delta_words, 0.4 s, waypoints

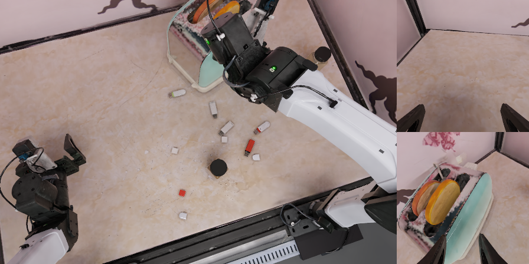R 99 513 332, 8 62 78, 93 24 -29, 41. L -379 667 112, -38 40 84, 91 0 41, 92. Camera 750, 1 97 22, 100 -1 0

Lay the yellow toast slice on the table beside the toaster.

R left 61 down 2 away 29 tipaway 8 cw 17 tipright 6 close 1
